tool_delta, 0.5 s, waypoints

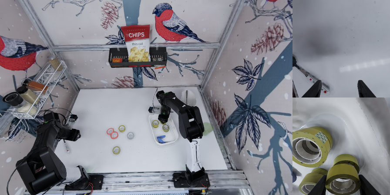R 123 841 493, 2 100 -4, 33 3 94, 48. L -463 792 350, 6 96 28, 98 -1 -18, 56. Camera 886, -1 77 64, 100 1 0

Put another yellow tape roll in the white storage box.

R502500504497503499486 L501499500500500500501
